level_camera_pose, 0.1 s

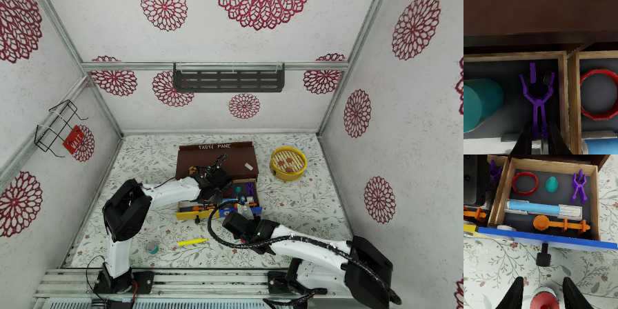R 34 792 334, -13 76 63, 98 0 20, 39. L -96 844 463, -1 92 40, 100 -1 3, 16. Camera 894, -1 77 64, 100 1 0
R509698334487576563598500520039 L476711366499592540600499503016

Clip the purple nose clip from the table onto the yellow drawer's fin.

R509698334488576563598500520040 L475711366499592540600500504015
